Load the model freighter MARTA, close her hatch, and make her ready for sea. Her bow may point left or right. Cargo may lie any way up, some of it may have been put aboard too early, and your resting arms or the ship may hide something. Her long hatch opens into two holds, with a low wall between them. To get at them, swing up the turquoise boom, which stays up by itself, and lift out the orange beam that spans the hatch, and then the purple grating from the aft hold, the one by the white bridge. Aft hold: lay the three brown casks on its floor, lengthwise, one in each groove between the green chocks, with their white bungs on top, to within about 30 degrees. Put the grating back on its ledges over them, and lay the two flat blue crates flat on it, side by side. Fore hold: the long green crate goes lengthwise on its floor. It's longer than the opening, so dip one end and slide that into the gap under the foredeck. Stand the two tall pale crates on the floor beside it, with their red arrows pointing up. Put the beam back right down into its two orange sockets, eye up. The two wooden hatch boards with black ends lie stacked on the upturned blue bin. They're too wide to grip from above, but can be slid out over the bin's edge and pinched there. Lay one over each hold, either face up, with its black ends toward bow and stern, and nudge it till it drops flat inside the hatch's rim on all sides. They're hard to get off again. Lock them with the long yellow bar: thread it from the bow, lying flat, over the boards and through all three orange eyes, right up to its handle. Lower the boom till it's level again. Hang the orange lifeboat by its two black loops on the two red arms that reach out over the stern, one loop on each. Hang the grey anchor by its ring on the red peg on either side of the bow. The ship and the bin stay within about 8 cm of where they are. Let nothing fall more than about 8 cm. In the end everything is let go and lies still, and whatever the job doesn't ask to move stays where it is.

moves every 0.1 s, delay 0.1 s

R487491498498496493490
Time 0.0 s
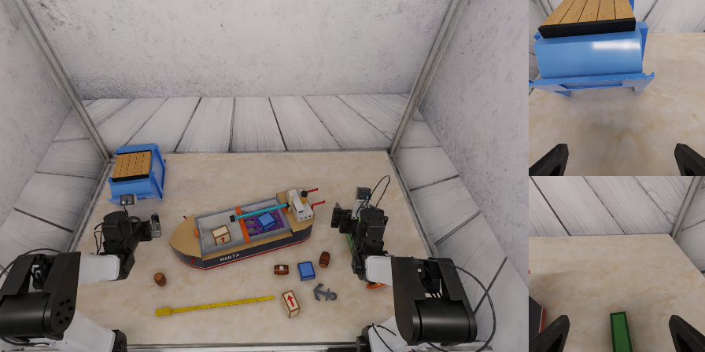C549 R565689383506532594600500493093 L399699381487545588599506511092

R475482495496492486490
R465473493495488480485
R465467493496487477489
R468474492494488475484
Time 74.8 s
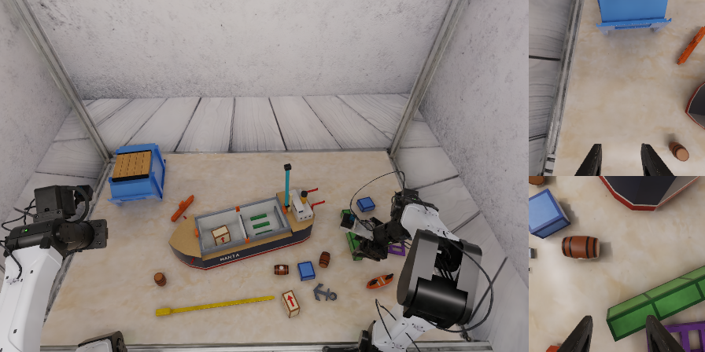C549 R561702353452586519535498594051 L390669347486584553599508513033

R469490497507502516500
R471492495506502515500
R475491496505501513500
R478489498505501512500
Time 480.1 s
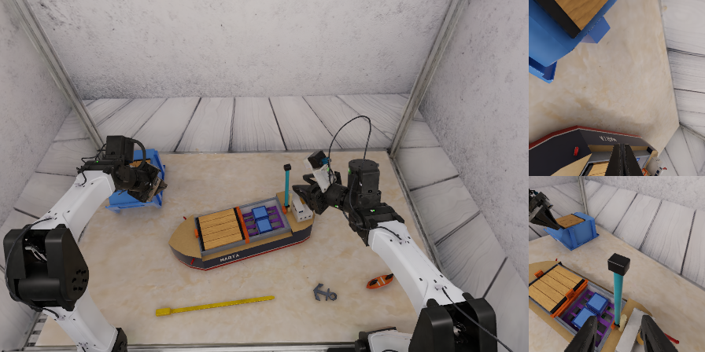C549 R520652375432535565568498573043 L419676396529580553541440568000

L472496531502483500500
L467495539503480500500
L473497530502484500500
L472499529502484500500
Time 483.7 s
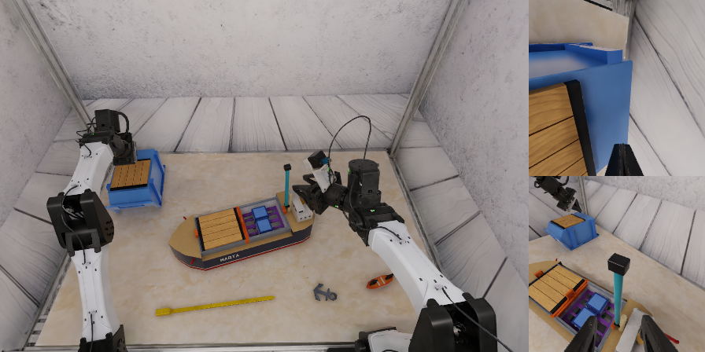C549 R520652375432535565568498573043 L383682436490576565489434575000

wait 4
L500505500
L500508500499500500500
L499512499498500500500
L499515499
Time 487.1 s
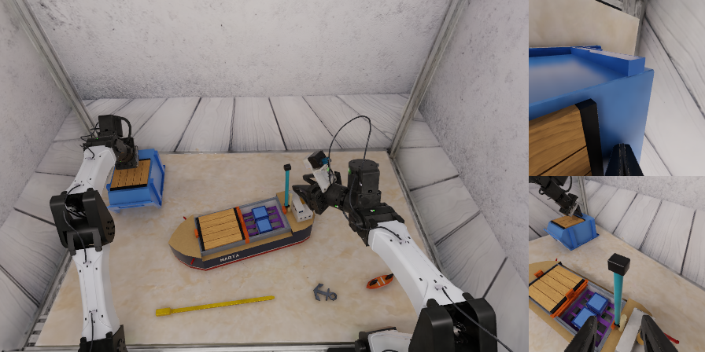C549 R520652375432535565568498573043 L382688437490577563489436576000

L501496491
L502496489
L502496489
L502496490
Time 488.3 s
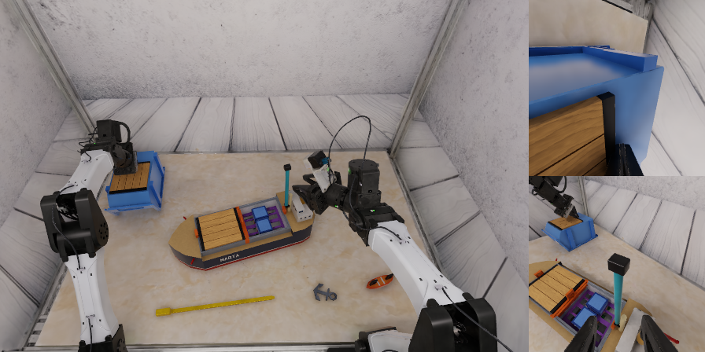C549 R520652375432535565568498573043 L383688430490577563488437576000

L501497494
L501497496
L501497497
L501497497
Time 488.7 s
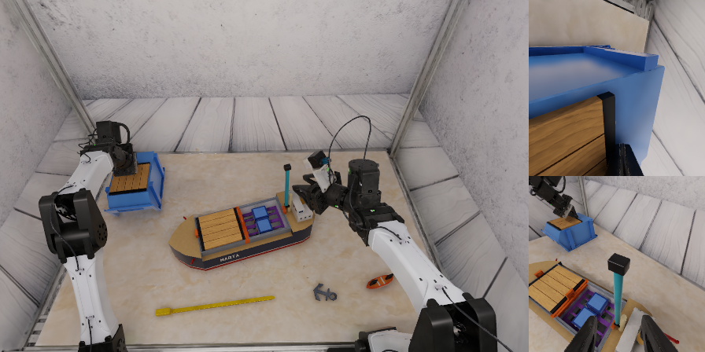C549 R520652375432535565568498573043 L383688429490577562488437577000

L501497497
L501497497
L501497497
L501497497
L501497499
L501497500
L500497501
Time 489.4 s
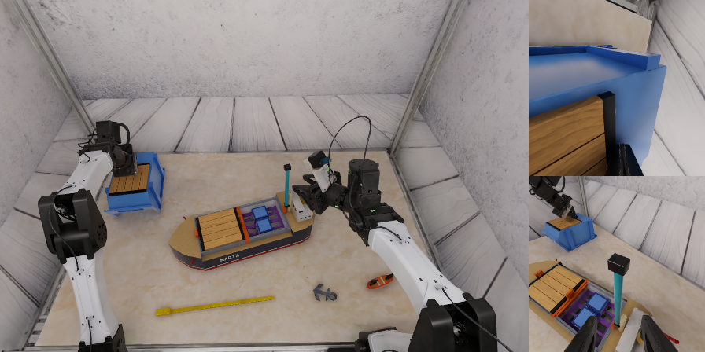C549 R520652375432535565568498573043 L384688428490578561488438577000

L500497501
L500497502
L500497502
L500497502
L500497502
L500497502
L500496501
L500495501
L501495500
L501495499
L501495498
L501496497
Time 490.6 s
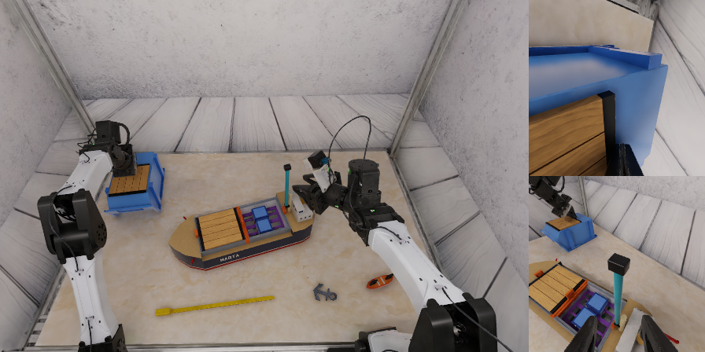C549 R520652375432535565568498573043 L384688427490579560489439578000

L501497496
L501497496
L501497497
L501497498
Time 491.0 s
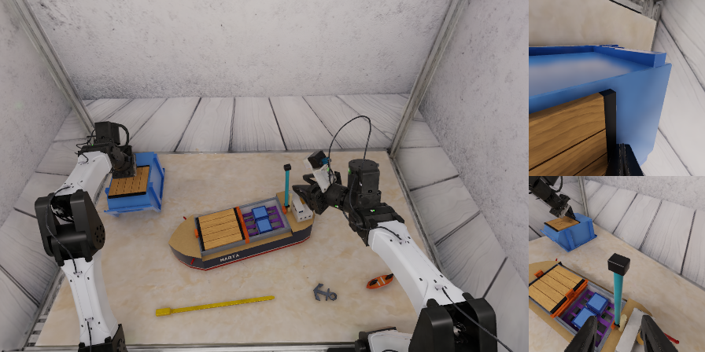C549 R520652375432535565568498573043 L384687425490579560489439579000

L501498498
L501498497
L501498499
L500498501
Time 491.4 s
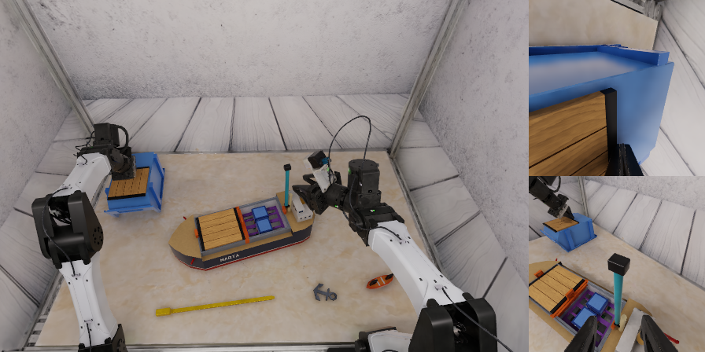C549 R520652375432535565568498573043 L384687423490579560489439579000

L500499502
L500499503
L500499503
L500499503
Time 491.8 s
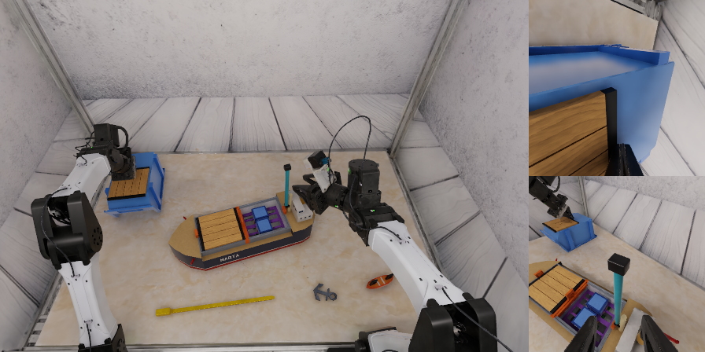C549 R520652375432535565568498573043 L384687423490579560489439578000

L500499503
L500499502
L500498502
L500498502
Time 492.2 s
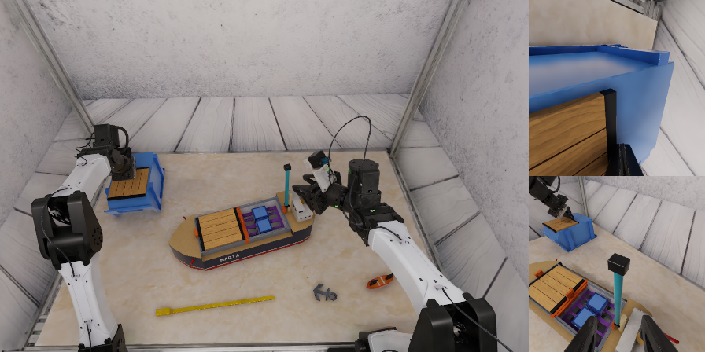C549 R520652375432535565568498573043 L384687423490579561489438578000

L500498501
L500498501
L500498501
L500498501
L500498501
L501498499
L501498497
L501498495
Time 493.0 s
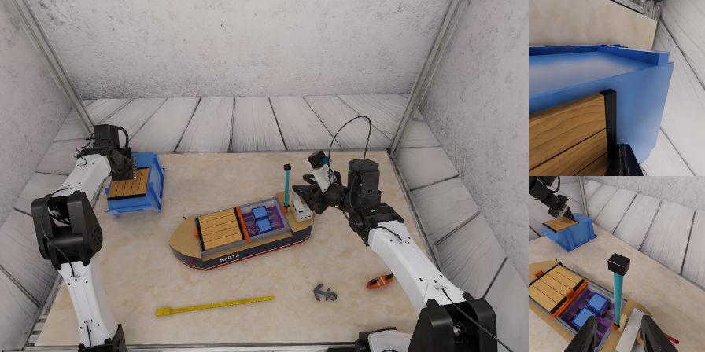C549 R520652375432535565568498573043 L384687423490578561489438578000

L501498493
L501499492
L502500492
L501500493499500500500
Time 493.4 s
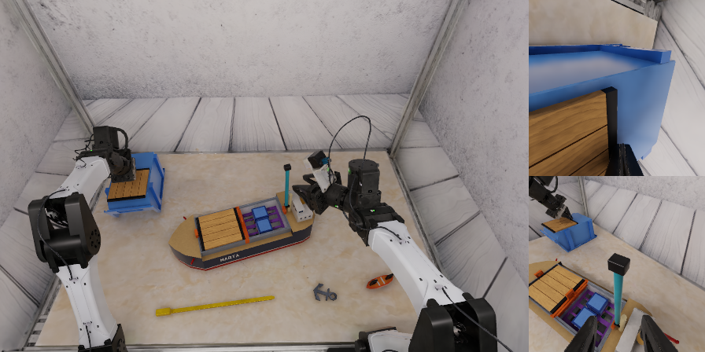C549 R520652375432535565568498573043 L385687421490578562489438577000

L501501493
L501501494
L501501493
L501501495
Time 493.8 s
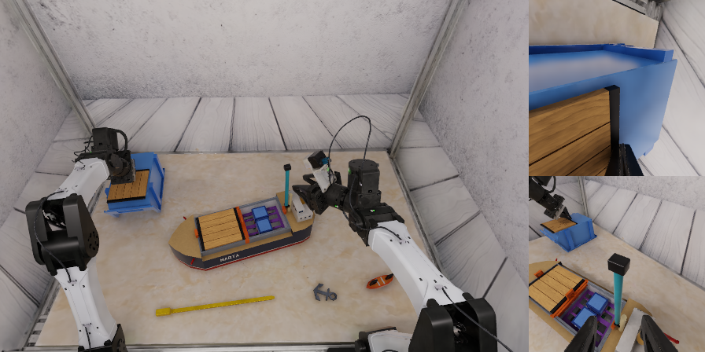C549 R520652375432535565568498573043 L385687419490578562489438577000

L501501497
L501501498
L501501498
hold
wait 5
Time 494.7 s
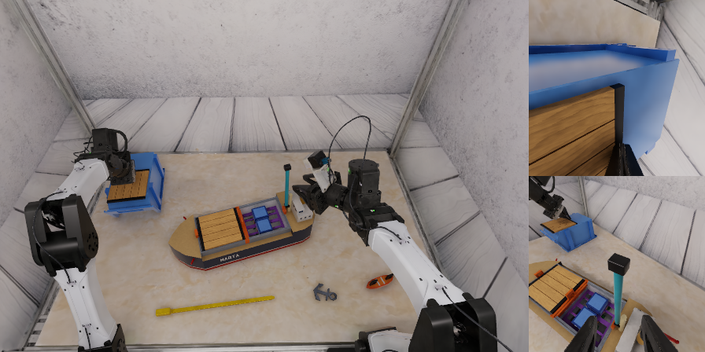C549 R520652375432535565568498573043 L385687418490578561489438578000

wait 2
L500500500
L499498501
L499498501
L499497502
L499497505
L499497508
L498498512
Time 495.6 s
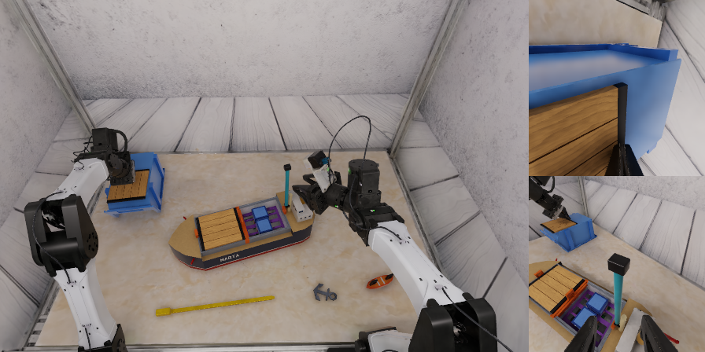C549 R520652375432535565568498573043 L385686417490580560488440579000

L497498518
L496503519
L497507517
L498508514
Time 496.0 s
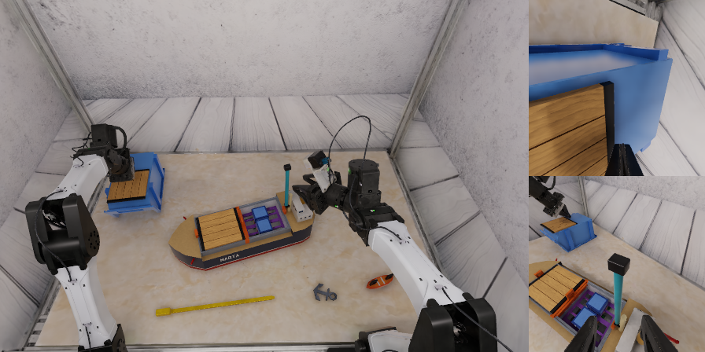C549 R520652375432535565568498573043 L385685419490580560488440579000

L498507513
L498505513
L497504513
L497504513503500500500
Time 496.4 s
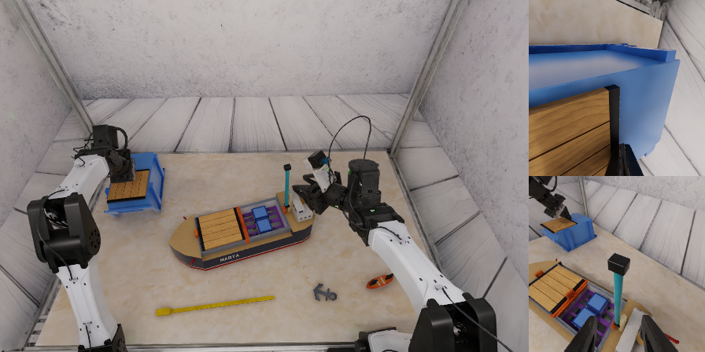C549 R520652375432535565568498573043 L385687419491580559488440580000

L497504513503500500500
L498503511503500500500
L499502509503500500500
L499503507503500500500
L499503505503500500500
L500502503503500500500
L500502500
L500502498
L501502496
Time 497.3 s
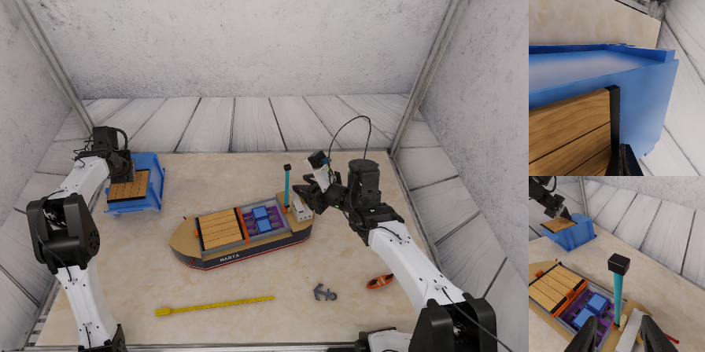C549 R520652375432535565568498573043 L385687419490579561489439578000

L501502497
L500502499
L500502501
L500502501
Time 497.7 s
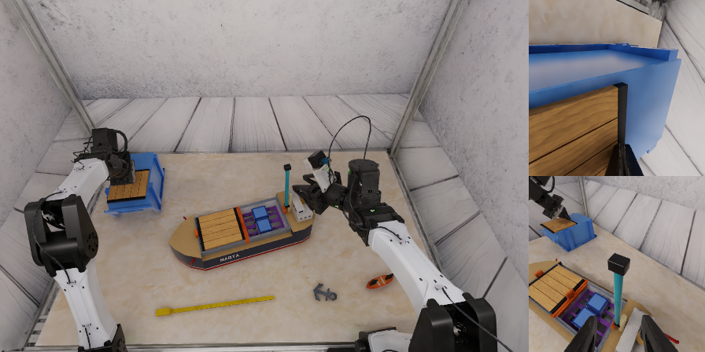C549 R520652375432535565568498573043 L385687418490579561488439578000

L500502501
L500502501
L500502501
L500502501
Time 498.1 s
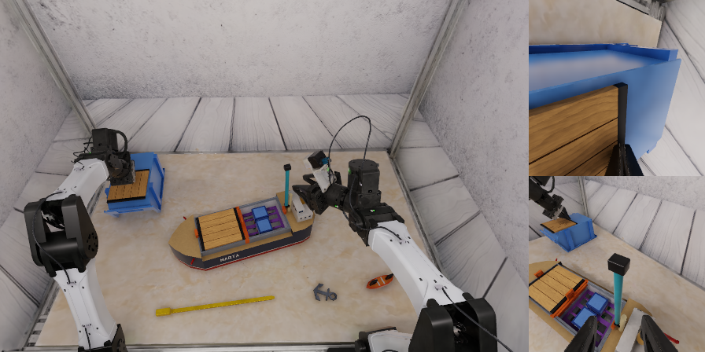C549 R520652375432535565568498573043 L385687418490579561489438578000

L500502501
L500502501
L500502501
L500502501
L500502501
L500502501
L499502501
L499500501
L499499501
L499499502
L499498503
L498498506
L498498508
L497498511
L497499513
L497499512
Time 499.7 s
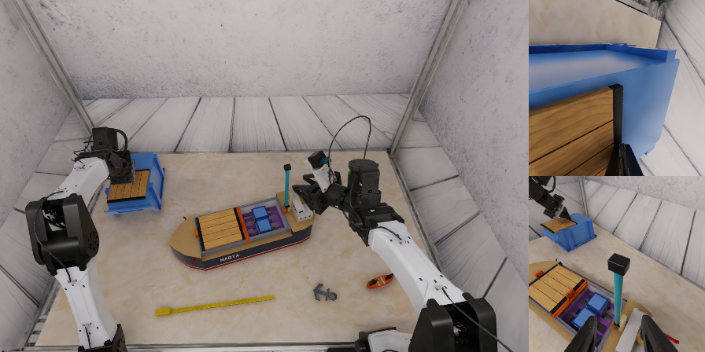C549 R520652375432535565568498573043 L385687420490579561488439578000

L498500510
L498500509
L498500507
L499501507
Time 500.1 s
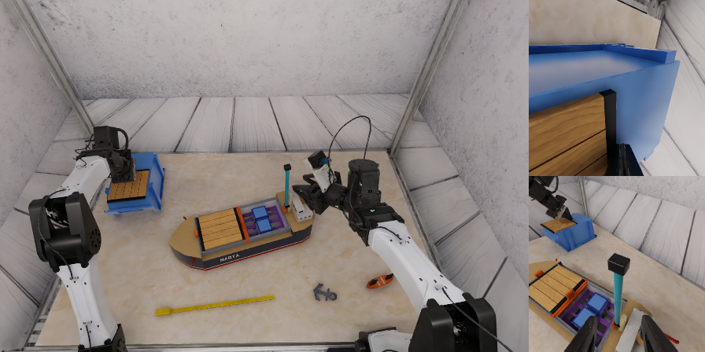C549 R520652375432535565568498573043 L385688421491579560488439578000

L499501506
L499501506
L499501506
L499501505
L499501505
L499500504
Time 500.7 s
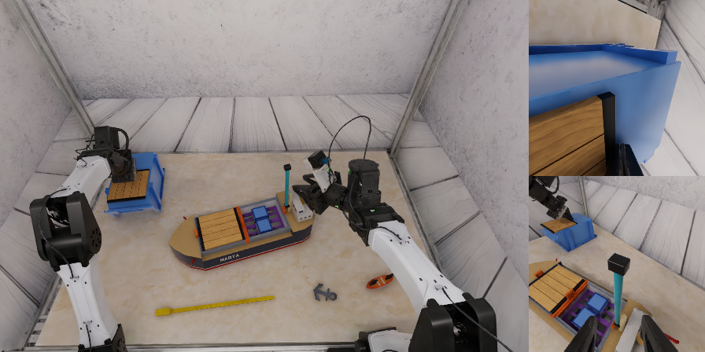C549 R520652375432535565568498573043 L385688422490579561488439578000

L499500503
hold
hold
hold
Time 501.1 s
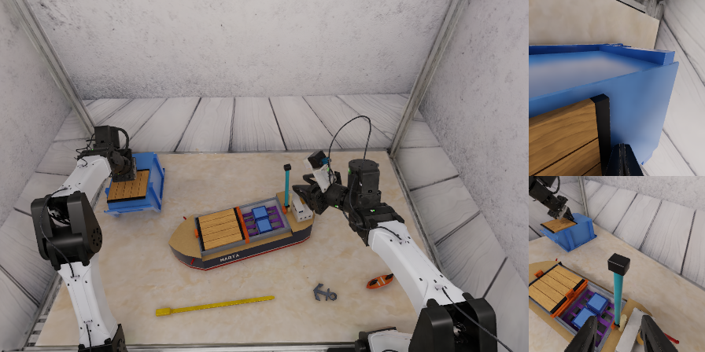C549 R520652375432535565568498573043 L385688423490579561488438578000

hold
L500499499
L500498498
L500498496
L501498494
L501497493
L501498491
L502498489
L502497487
L502497486
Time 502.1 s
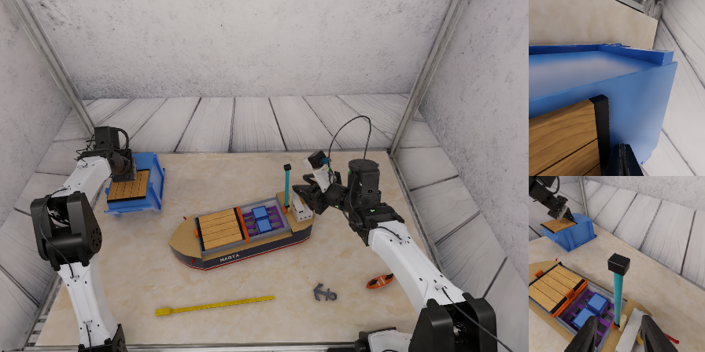C549 R520652375432535565568498573043 L385688423490578562489437577000

L502497484
L502497484
L502497484
L502497486
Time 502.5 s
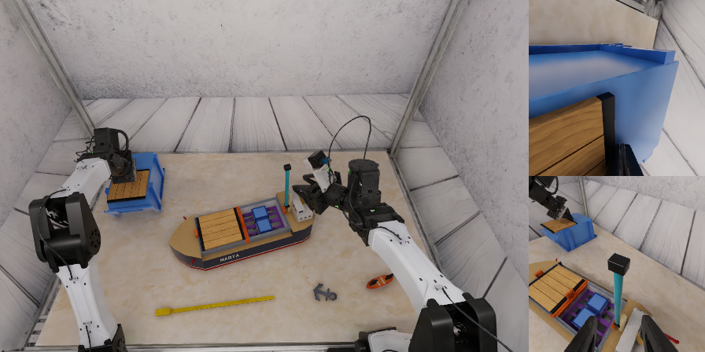C549 R520652375432535565568498573043 L385688422490577563489437577000

L502497487
L502497487
L502497487
L502497489
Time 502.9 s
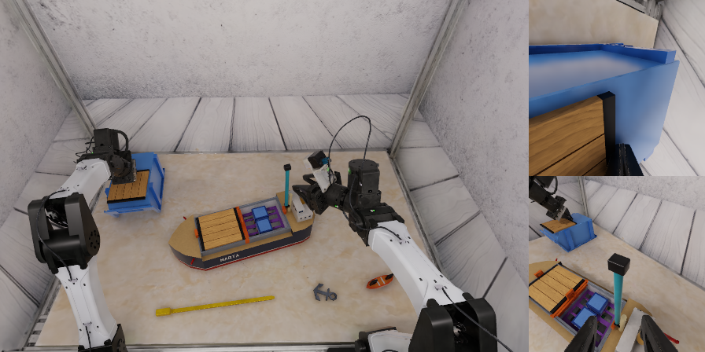C549 R520652375432535565568498573043 L385688420490578562489437577000

L501498493
L500498497
hold
hold
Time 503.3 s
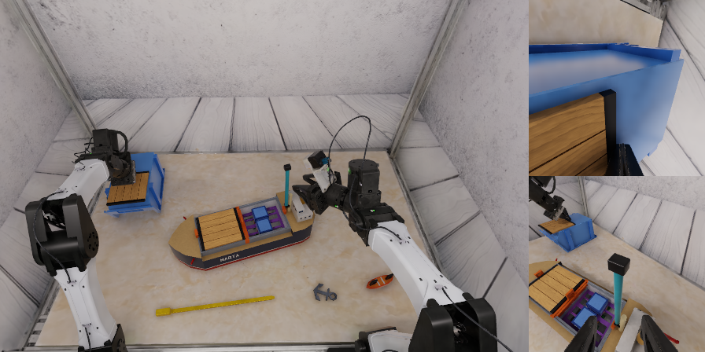C549 R520652375432535565568498573043 L385688418491579561488439578000

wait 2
L499495505503500501500
L498491510506500501500
L497485516510500502500
L496478523514500503500
L496472528518500503500
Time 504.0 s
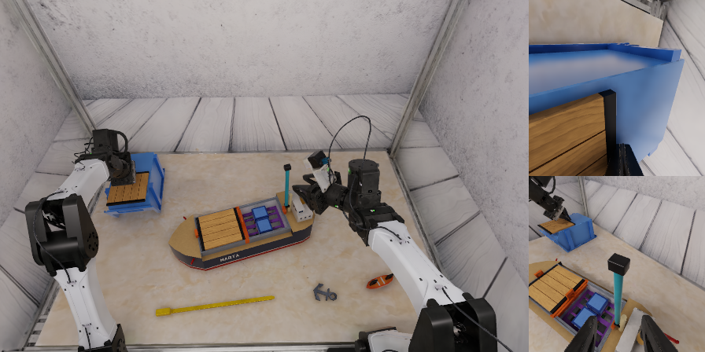C549 R520652375432535565568498573043 L385688419491578561488438577000

L495465532521500504500
L496460528521500504500
L496455523520500504500
L499450515520500504500
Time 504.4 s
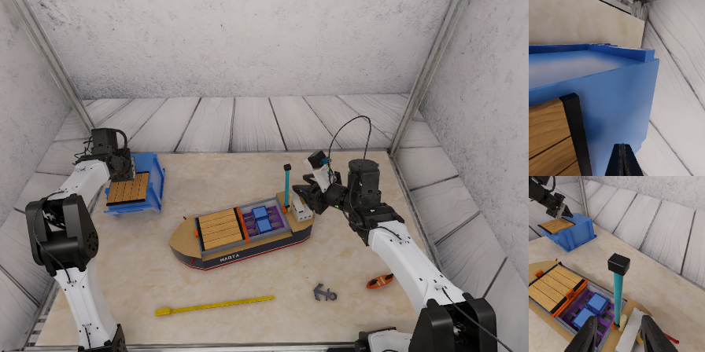C549 R520652375432535565568498573043 L385684423489572569490430571000

L500447510521500504500
L508450499521500504514
L514455490521500504507
L518463482520500504507
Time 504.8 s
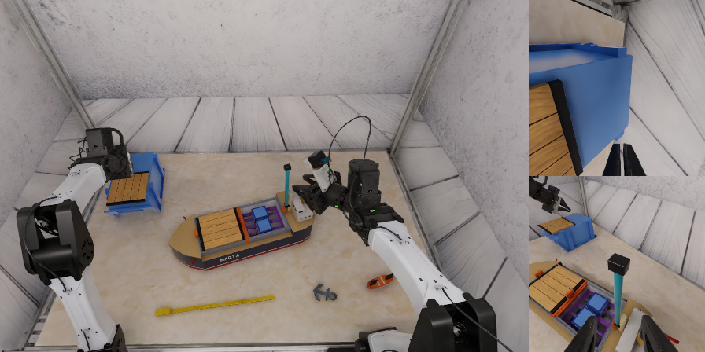C549 R520652375432535565568498573043 L385676418488564576491423564009

L521466480521499504500
L518467489520499504500
L515469488520499503506
L513470486520498503506
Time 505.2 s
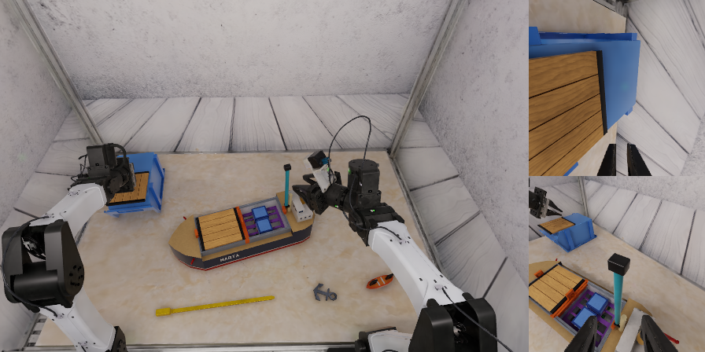C549 R520652375432535565568498573043 L392674408488558581493419558011

L512474485518498503500
L513474483519499502505
L513475482520499502505
L511478482518499502500
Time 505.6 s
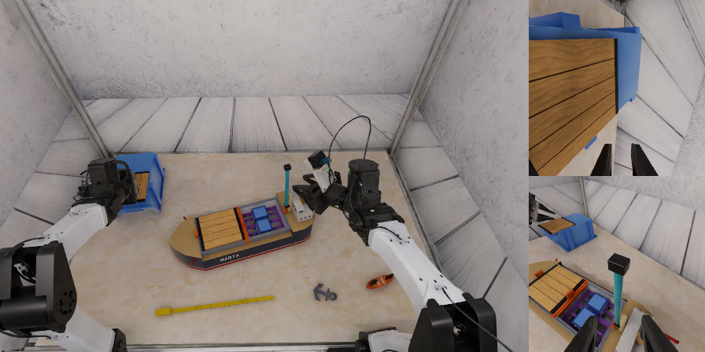C549 R520652375432535565568498573043 L396676396487553584494415552018

L512478481519499502505
L511477481521499502505
L510479483519499501500
L508480486520499501500
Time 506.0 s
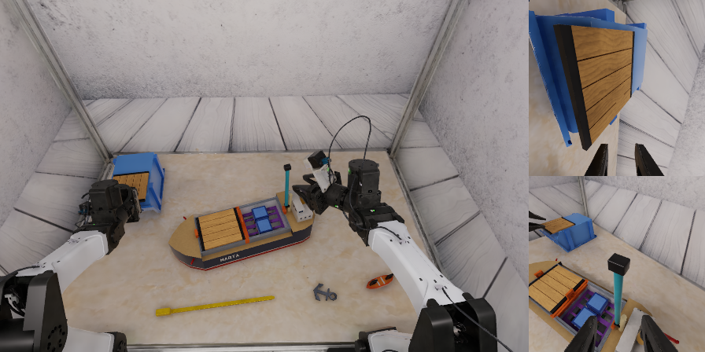C549 R520652375432535565568498573043 L400679384487547587495412547022

L507480490521499501500
L505484495521499501500
L504484503521499501500
L502481510522499501500
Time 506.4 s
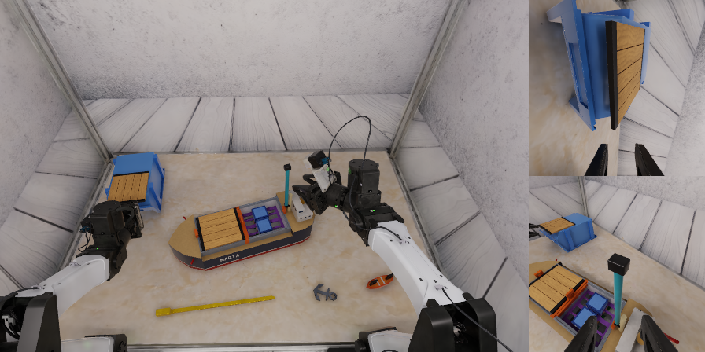C549 R520652375432535565568498573043 L401682378487540591496408539022

L502484512522499501500
L502489511520499501500
L503490510519499502500
L503481510517500501500
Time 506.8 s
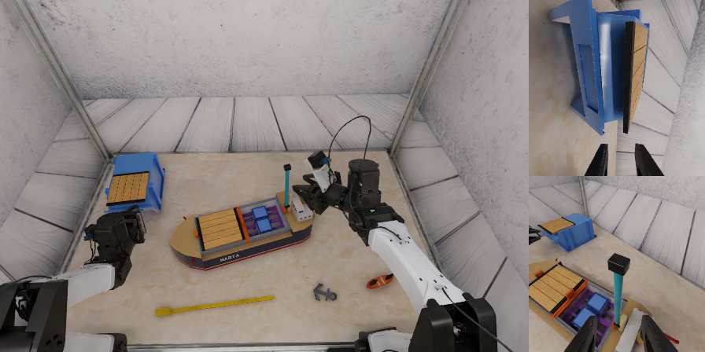C549 R520652375432535565568498573043 L401688378486533593496405532022

L503480510517500501500
L502480509516500501500
L502488508513500502500
L502489506512500502500
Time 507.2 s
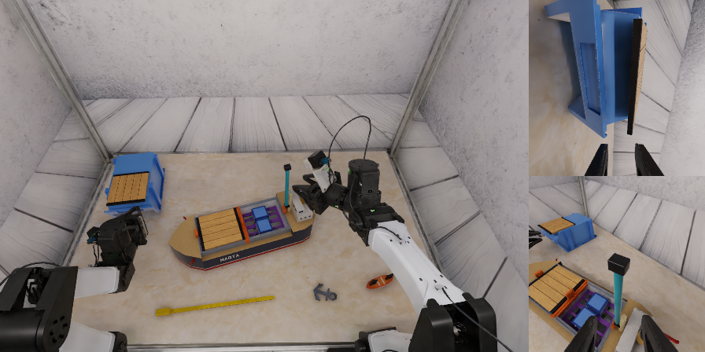C549 R520652375432535565568498573043 L401690378486528595496404528022

L502484507512500502500
L502484507512500502500
L502486507511500502500
L502489507511500502500
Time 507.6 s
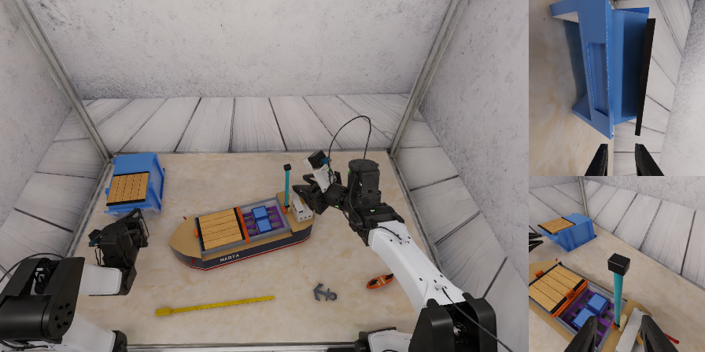C549 R520652375432535565568498573043 L401691378486525596496403525022

L502488506510500502500
L502485506510500502500
L502481507510500502500
L502482507510500502500
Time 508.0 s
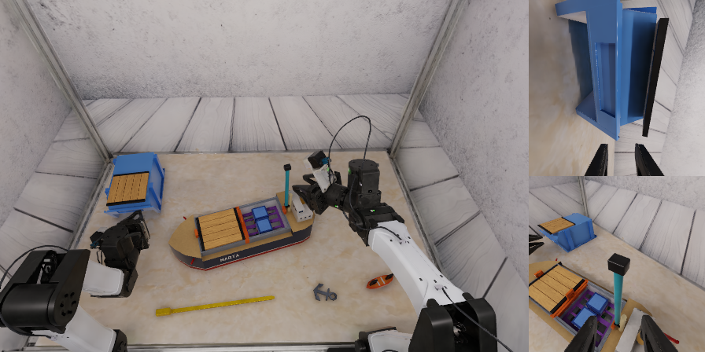C549 R520652375432535565568498573043 L401692378486524596496403523022

L502484506509500502500
L502485506508500502500
L502485505507500502500
L501486504507500501500
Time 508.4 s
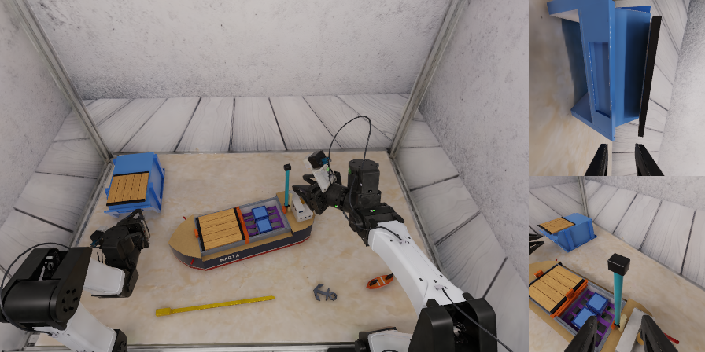C549 R520652375432535565568498573043 L402691379486521597497402521022

L500489504505499501500
L500493503503500500500
L500495502
L500497502
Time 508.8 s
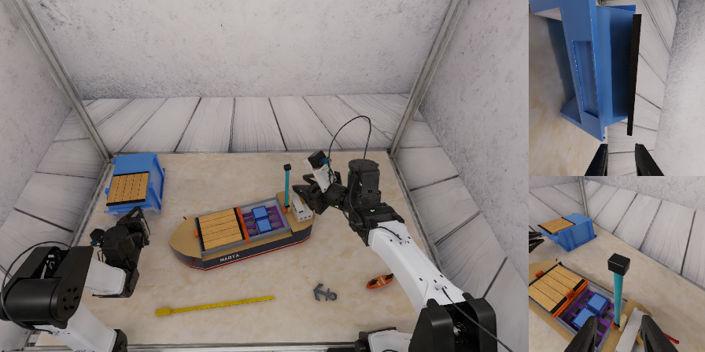C549 R520652375432535565568498573043 L402689380485517597498401517022

L500498502
L500497502
L500498501
hold
hold
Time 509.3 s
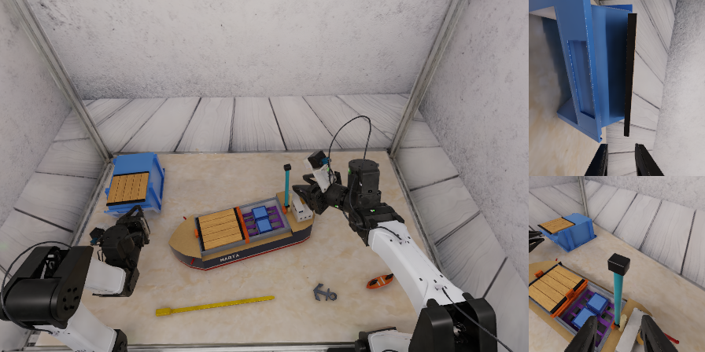C549 R520652375432535565568498573043 L402688380485516598498401516022

hold
L500497505504500501500
L500495511508501501500
L500496514509501501500
L499497514509501502500
L500493509508501502500
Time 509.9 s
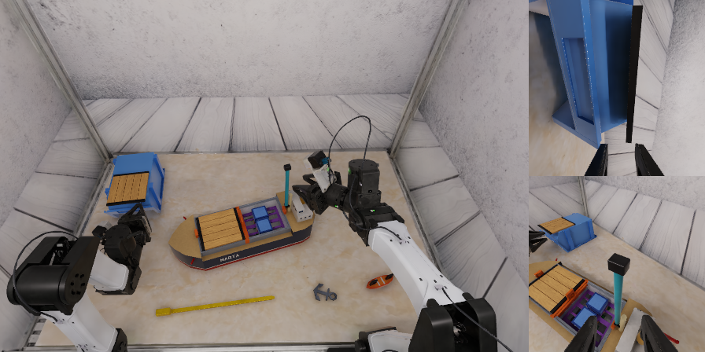C549 R520652375432535565568498573043 L402689383486512598498401512022

L499492506507501501500
L498493506505500501500
L498497508504500501500
L498501511503500501500
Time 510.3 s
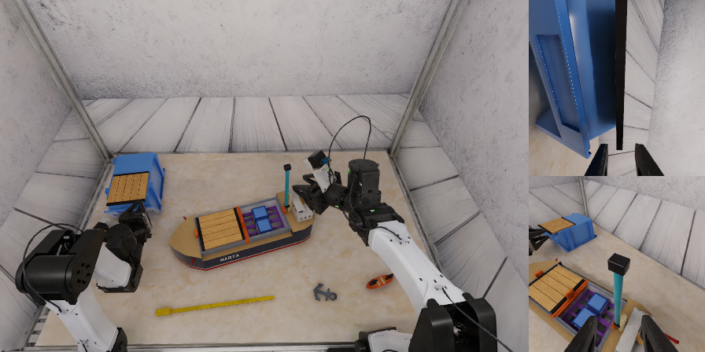C549 R520652375432535565568498573043 L402687386486506599499400506022

L497504511
L497503510502500501500
L497502508
L498503506
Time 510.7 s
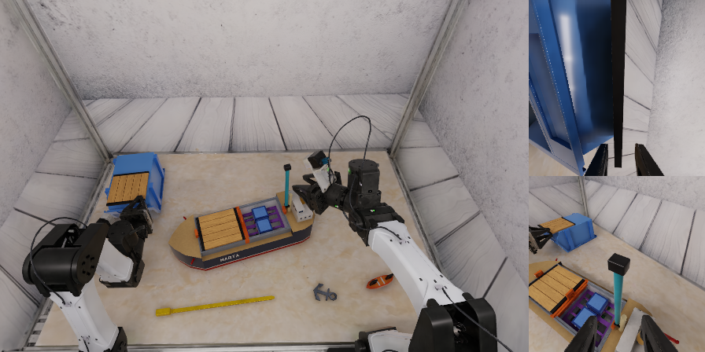C549 R520652375432535565568498573043 L401687389486504599500400504022

L498504503
L499504501
L499504500
L499504500501500501477
